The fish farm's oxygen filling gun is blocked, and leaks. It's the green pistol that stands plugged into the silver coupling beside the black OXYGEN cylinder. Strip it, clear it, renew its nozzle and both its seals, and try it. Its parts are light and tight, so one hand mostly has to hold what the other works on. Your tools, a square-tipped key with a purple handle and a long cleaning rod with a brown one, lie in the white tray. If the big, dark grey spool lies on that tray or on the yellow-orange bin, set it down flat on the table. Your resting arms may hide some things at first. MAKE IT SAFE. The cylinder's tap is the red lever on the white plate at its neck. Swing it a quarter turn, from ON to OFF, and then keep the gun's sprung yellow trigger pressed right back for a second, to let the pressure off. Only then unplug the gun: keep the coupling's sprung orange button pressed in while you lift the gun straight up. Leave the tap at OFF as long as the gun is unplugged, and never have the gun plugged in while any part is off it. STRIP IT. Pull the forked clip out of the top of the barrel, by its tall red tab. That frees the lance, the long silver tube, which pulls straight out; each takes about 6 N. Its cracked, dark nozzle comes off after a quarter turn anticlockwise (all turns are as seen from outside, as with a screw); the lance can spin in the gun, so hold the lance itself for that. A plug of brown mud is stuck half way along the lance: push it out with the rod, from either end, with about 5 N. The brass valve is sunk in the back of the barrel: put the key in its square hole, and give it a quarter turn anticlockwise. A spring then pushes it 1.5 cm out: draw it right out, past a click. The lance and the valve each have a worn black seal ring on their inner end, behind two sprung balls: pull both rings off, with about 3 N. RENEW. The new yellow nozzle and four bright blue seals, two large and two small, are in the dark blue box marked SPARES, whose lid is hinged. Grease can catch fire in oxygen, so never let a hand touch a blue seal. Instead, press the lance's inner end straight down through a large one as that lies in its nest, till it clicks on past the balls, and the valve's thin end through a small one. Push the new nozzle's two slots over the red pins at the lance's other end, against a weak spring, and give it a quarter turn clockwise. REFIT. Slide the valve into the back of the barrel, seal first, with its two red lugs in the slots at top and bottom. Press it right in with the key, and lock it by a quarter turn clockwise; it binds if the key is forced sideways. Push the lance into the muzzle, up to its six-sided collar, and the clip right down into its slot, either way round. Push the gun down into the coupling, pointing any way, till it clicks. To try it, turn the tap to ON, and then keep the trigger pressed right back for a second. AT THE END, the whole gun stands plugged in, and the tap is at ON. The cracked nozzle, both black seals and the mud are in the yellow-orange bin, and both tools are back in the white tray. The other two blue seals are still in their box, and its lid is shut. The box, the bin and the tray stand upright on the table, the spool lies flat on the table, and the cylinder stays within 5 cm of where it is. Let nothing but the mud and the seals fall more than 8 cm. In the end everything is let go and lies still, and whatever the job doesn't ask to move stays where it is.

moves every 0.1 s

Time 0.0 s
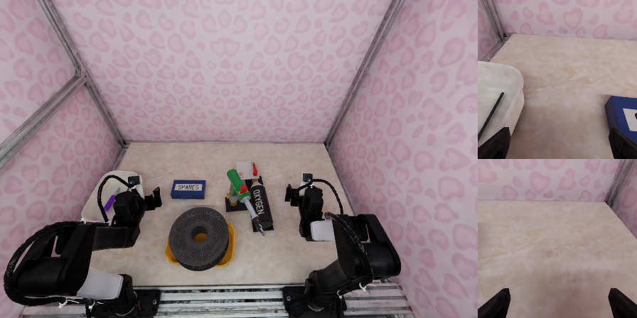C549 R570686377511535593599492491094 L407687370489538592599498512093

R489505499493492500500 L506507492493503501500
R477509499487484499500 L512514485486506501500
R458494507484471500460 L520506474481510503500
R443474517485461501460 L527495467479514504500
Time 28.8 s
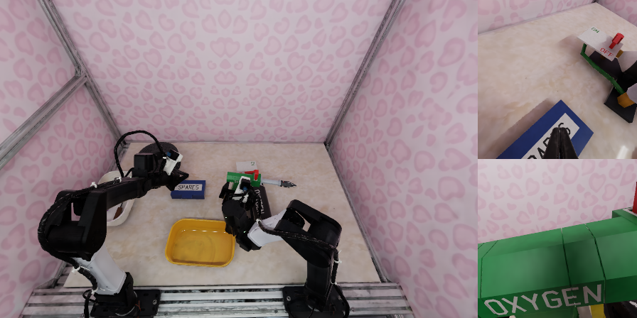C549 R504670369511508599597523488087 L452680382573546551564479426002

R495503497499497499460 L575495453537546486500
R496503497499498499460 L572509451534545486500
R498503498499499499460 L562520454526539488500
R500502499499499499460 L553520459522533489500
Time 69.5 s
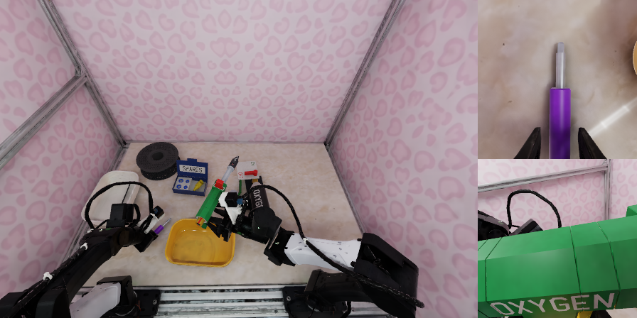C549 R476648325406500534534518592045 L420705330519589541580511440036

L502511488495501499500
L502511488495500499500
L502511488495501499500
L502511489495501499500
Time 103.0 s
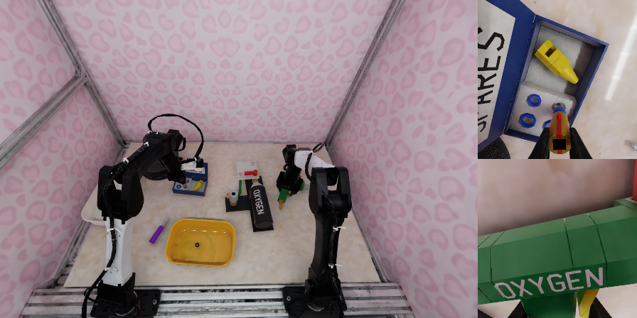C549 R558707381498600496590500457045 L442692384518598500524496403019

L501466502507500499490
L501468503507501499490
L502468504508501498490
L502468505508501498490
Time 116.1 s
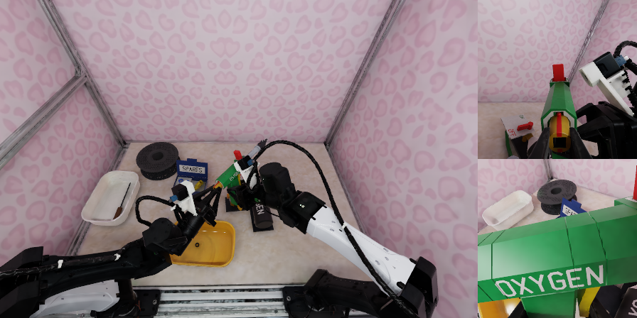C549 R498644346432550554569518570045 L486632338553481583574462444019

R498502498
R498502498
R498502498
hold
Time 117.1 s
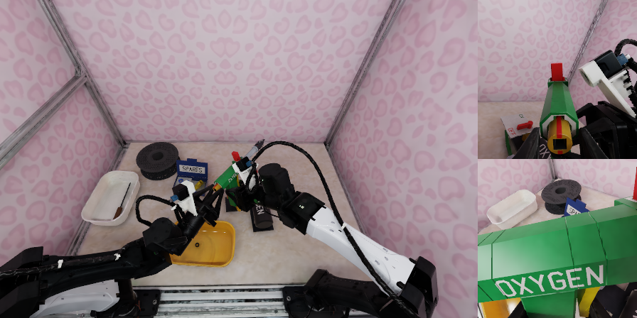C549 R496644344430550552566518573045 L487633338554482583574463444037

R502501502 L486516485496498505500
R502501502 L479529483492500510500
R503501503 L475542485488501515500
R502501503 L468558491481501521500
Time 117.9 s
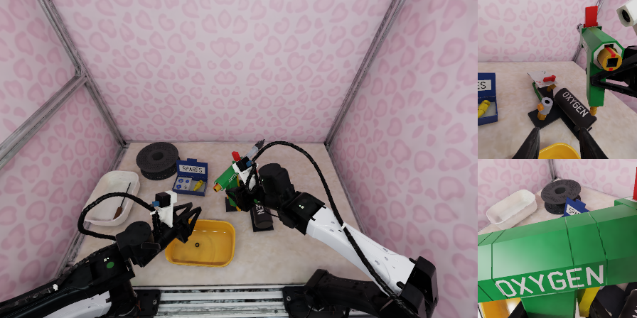C549 R497644345430550552567518572045 L467650329558520579580470448038

L447582479468509535500
L445574481470509533500
L445568483472509532500
L443565486473508531500
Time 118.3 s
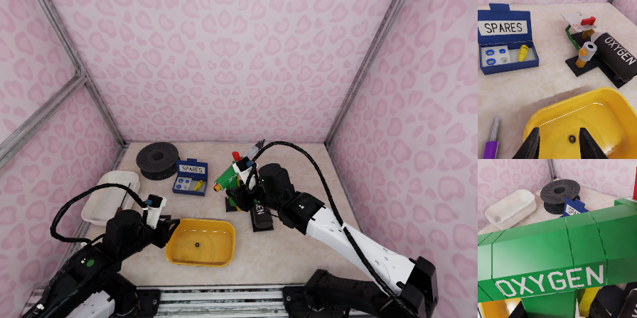C549 R497644345431550552567517572045 L446670328545558568588480458038

L442561490475507531500
L441560492475506532500
L439557494477506532500
L455542497483504524500
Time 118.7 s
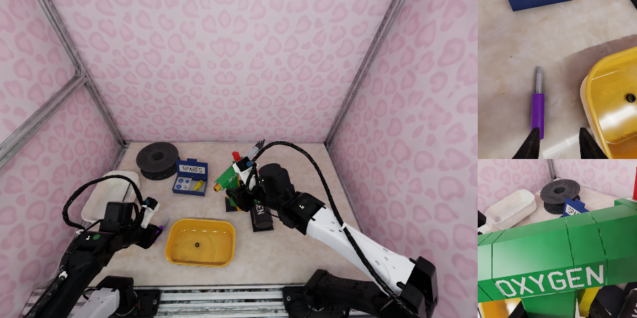C549 R497644345431550552567517572045 L427689326525585546593493463038

L468527501490502516500
L482511502497502510500
L488503504500501507500
L491501504501500506500
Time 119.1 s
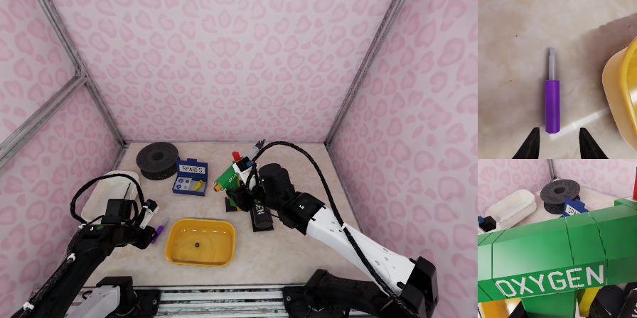C549 R497644345431550552567517572045 L423694326521590539592496461038

L492501503501500505500
L492501502501499505500
L492501502501499505500
L493501502501499504500
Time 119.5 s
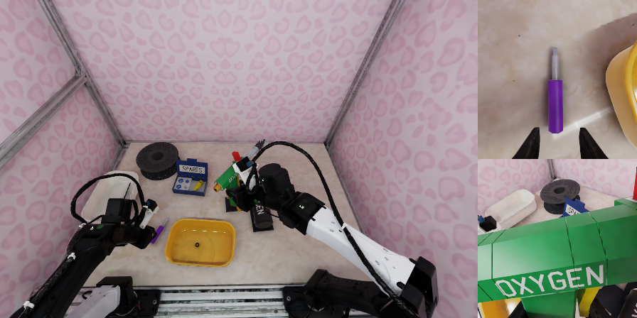C549 R497644345431550552567517572045 L422694326518590539592498461038

L495501502501499503500
L497500501
hold
hold
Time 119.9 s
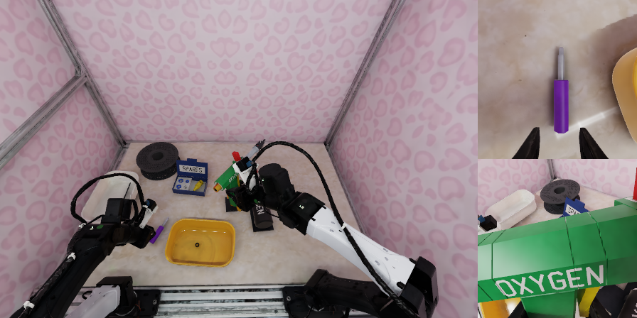C549 R497644345431550552567518572045 L421694326516590540592501462038

hold
hold
L502503505502500499500
L503506511504500499500
L504517513504500499500
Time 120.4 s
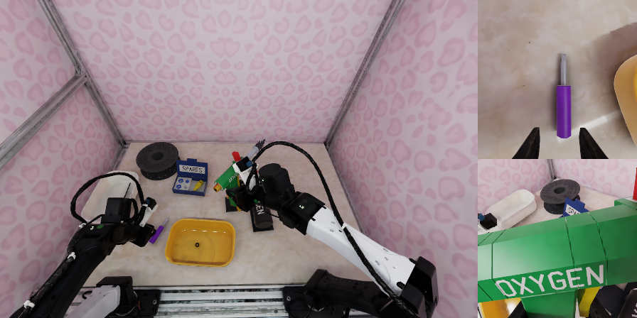C549 R497644345431550552567518572045 L421693329516589543592502462038

L505530511503500499500
L505535504500500499500
L505532502499500499500
L504523503500499500500
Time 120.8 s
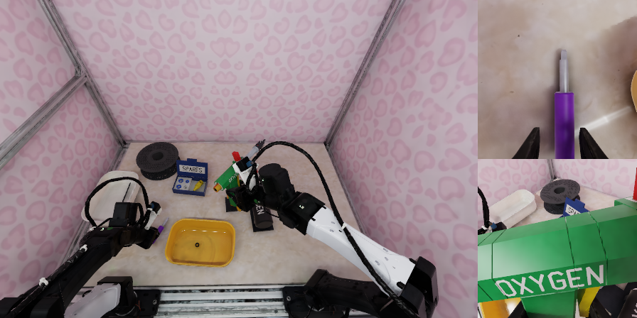C549 R497644345431550552567518572045 L422703330516589542592502461038

L503518501499499500500
L502513497
L501510493496499499500
L502509491496499499500
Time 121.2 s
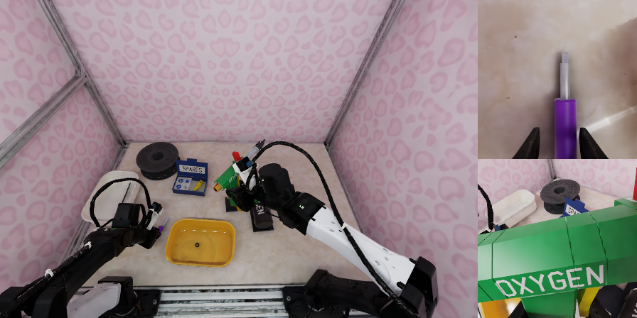C549 R497644345431550552567518572045 L422705331516589542592502461038

L502509491496499499500
L501509491496499499500
L502509491496499499500
L502508491496499499500
L502509491496499499500
L501507493497500499500
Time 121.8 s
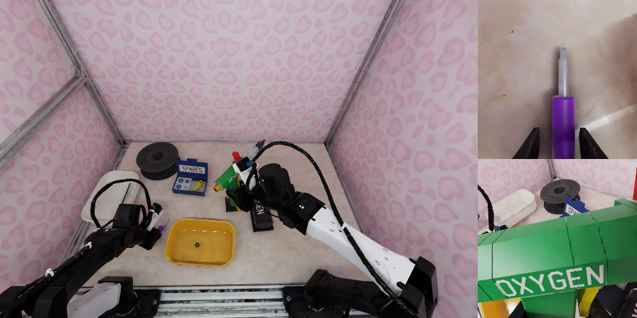C549 R497645345431550552567518572045 L422706330516590541592501462038

L501505495
L501502497499500500463
L501501499499500500463
L501501499499500500482
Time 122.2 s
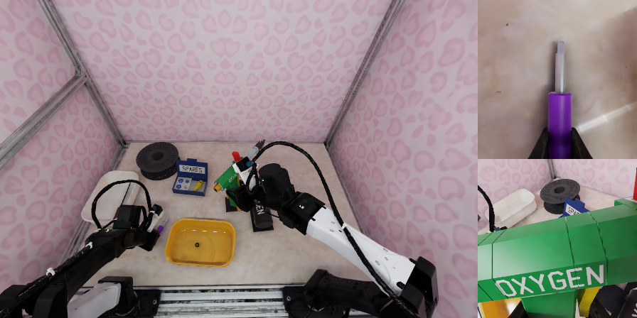C549 R497645345431550552567518572045 L422707329516590540592501462019

L500501499499500500482
L500500499499500500482
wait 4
R498490497506497508490 L503489495497500497490
R496481494512494516490 L506477490495499494490
R506485481518491524490 L514459503501496483490
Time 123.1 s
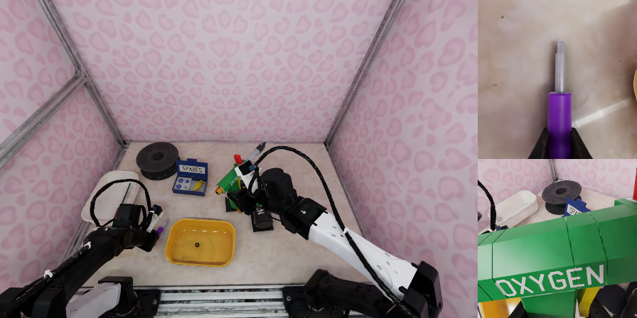C549 R498647343428545552565519574045 L423705327518591536593497462019

R514487472523488530490 L521443520510492473490
R518496472521490527490 L533428529514489458490
R515499477517491522490 L543417529515489448490
R504493489512494514490 L554412516510494443490
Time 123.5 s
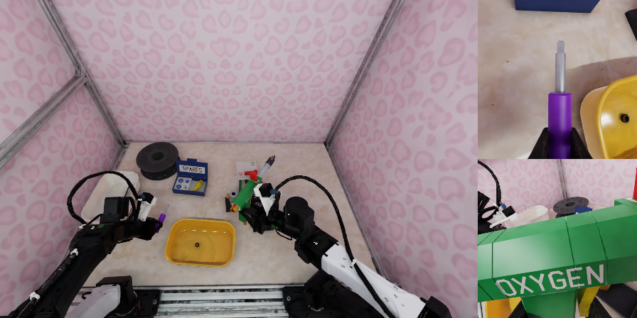C549 R507655335419524553558522579045 L431688333542577549591467474019

R500493496507497507490 L561409506506500442490
R496488500505498504490 L564411493501506444490
R496488500505498503490 L564413484498510446490
R496490500504498502490 L564415472495514450490
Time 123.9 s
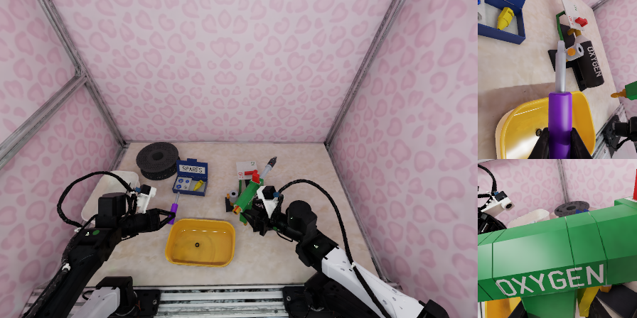C549 R507655334418521553557522579045 L449667332574547548562426476019

R496490500504498502490 L561418464493517453490
R496491500504498502490 L557427456489519457490
R496491500504498502490 L553433452485520460490
R497491500503498502490 L550439446481523463490
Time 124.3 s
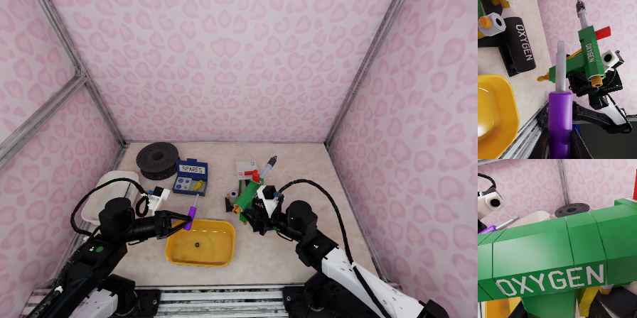C549 R507654334418519553556522580045 L469650317595518527523405481019

R497494500503498502490 L548442441479526465490
R498496500 L541452444481525472490
R499498500 L534458451485523477490
R500501500 L523467476493514484490
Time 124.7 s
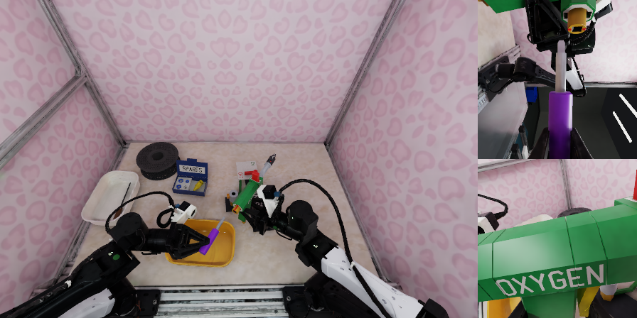C549 R506652334416516552555521581045 L484643298600500494500400504019

L516476497500507489490
R500502501 L508483508503501492490
R500502501 L503484508505499494490
R500502501 L499480504508499493490
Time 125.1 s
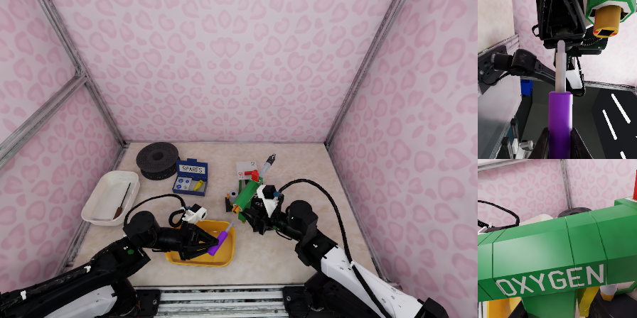C549 R506652334416517552555521581045 L489646300600500490502401513019

L497476502509499492490
L497476501509499492490
L497476501509499492490
L497476501509499492490
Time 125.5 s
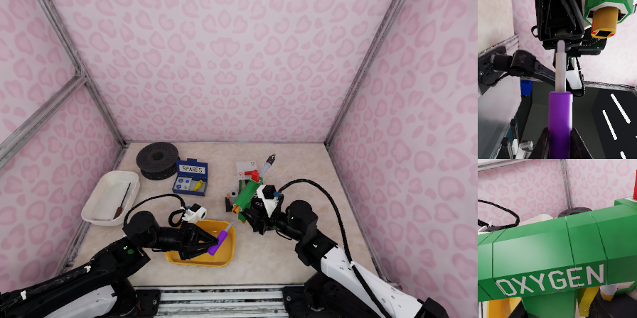C549 R506653334416517552555521581045 L489645300600500491501401513019

L497476501509499492490
L498478500508499493490
L498482499507500494490
L499488499505500496490
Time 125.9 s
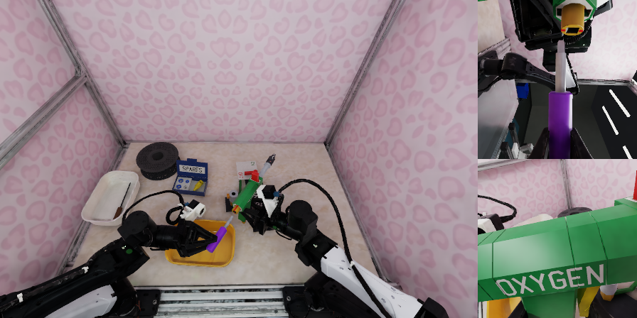C549 R506653334416517552555521581045 L488640300599495491495400507019

L500496500503500498490
hold
hold
L500503500
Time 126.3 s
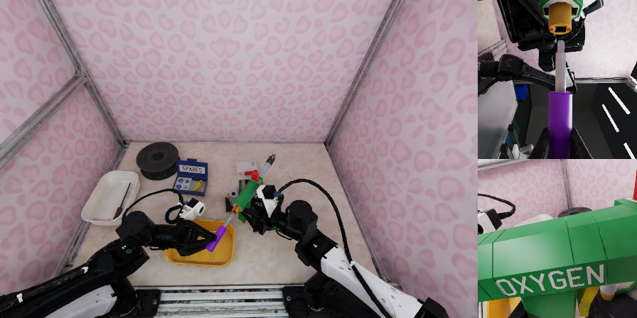C549 R506653334416517552555521581045 L488639300599493491493400504019

L500503500
L500503500
L500503500
L500503501
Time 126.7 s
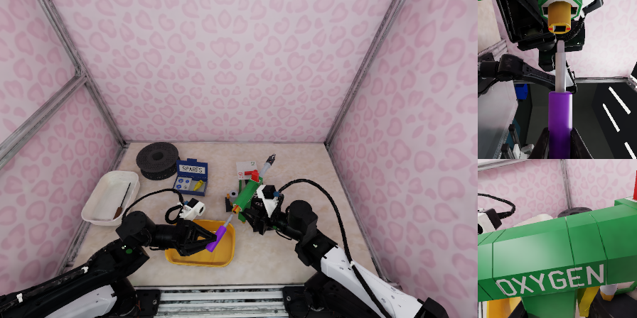C549 R506653334416517552555521581045 L488639300599493491493400504019

L500503501
L500503501
L500502500
L500502500
R499500498
R497500496499499500490
R495500494499497500490 L500503500499500502490
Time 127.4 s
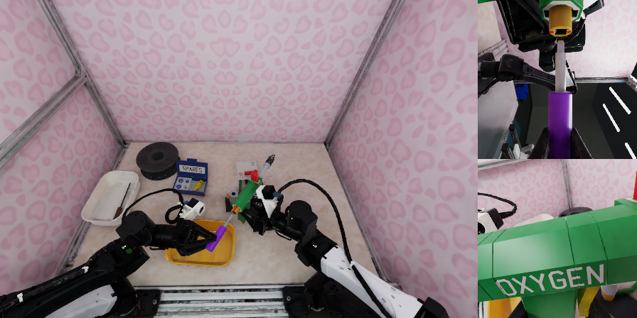C549 R506653334416517551554521582045 L488639300599493491494400504019

R494500492500496500490 L501506500
R494498493 L500513501499499507490
R493496493502498501490 L500520501500499511490
R495496495502500502490 L498521500505499520490
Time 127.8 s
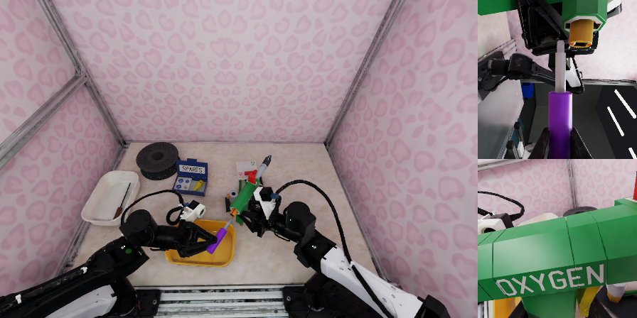C549 R504652332414516549551521583045 L488644300600501491502400505019

R497497497503502503490 L496517499511499527490
R499498498502502503490 L496506501517500529490
R500498497502502503490 L495506501520500530490
R499500495500500501490 L501501506516499519490
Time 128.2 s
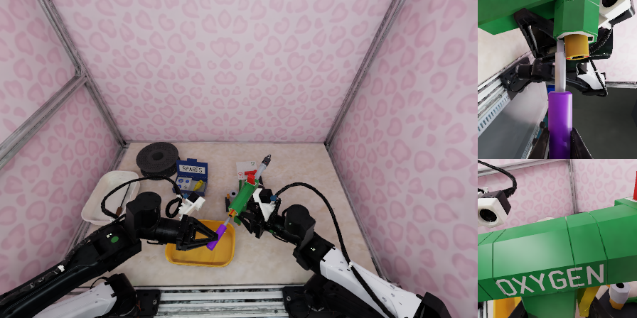C549 R503651331414512550552519584045 L488641302597525494524404490019

R498506492498497500490 L506491510511499506490
R498508492497497499490 L507486510505499494490
R496508490498495499490 L507479510502499487490
R495506489498494499490 L506475507499500480490
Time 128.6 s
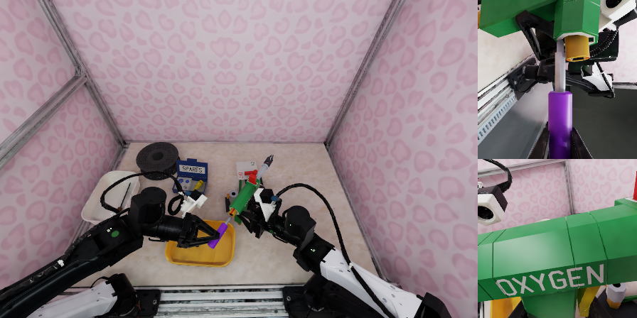C549 R503651332416512553554519582045 L489641303596527493527404490019

R494506488498494498490 L505474507498500476490
R493507487498492498490 L504479506497500476490
R493507486498492498490 L502483506497499478490
R492506485498491498490 L501489507499497485490
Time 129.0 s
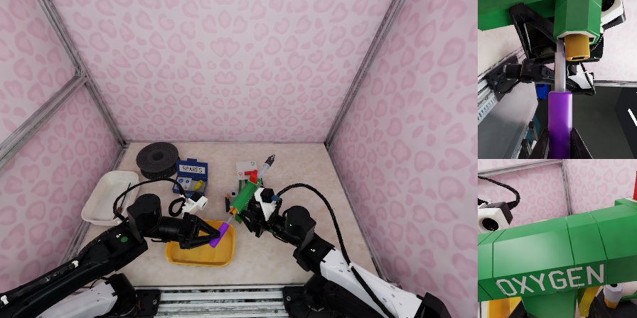C549 R504651332417512554555519581045 L490641303599511490511401498019

R492506485498491498490 L501495508499496491490
R493506485498491499490 L501495508501496495490
R493506486498492499490 L501495509502495496490
R493505487499492499490 L501495510502495496490
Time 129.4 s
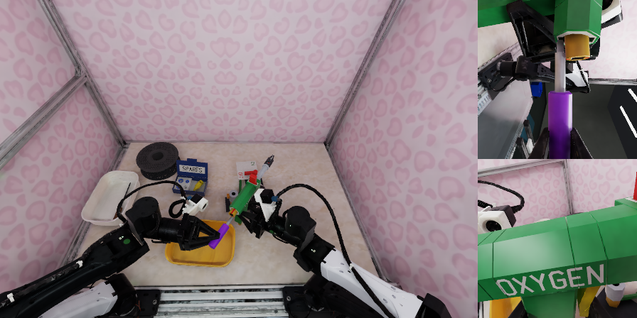C549 R504652332416512553554520582045 L489641302599508488508400500019

R494505489499493499490 L502495511503494496490
R494505489499493499490 L502495512503493496490
R494504490499493499490 L502495512503493497490
R494504490499493499490 L502495512504493497490
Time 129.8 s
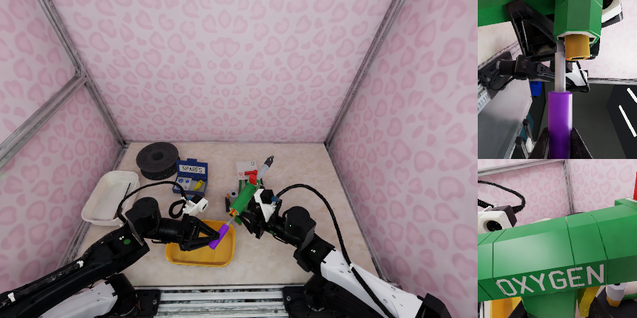C549 R504652331416512553554520582045 L489641302599507488507400501019

R494504490499493499490 L502494512504493497490
R494504490499493499490 L502494512504493497490
R494504490499493499490 L502494512504493497490
R494504490499493499490 L502494512504493497490
R494504490499493499490 L502494512504493497490
R494504490499493499490 L502494512504493497490
R494504490499493499490 L502494512504493497490
R494504490499493499490 L501491510503494495490
R495503491499492499490 L501488508503494493490
R497504495499493499490 L499487504502495490490
R499504498499494499490 L498485501502496488490
R502504504499496499490 L497486499501496488490
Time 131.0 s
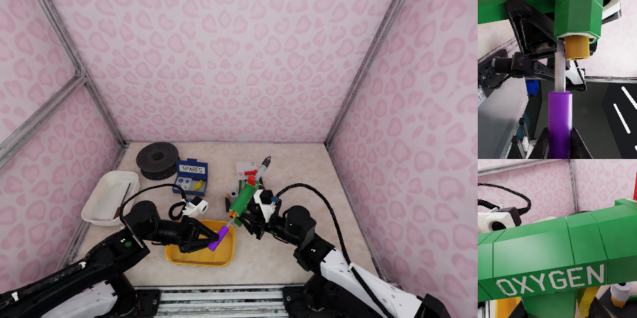C549 R503652330413513548550520584045 L489641301599503487504400504019

R505503510499500499490 L496486498500496488490
R509501515500503499490 L496487498501496489490
R512498520501507500490 L496487498501496490490
R512497520501509500490 L497488499503496492490
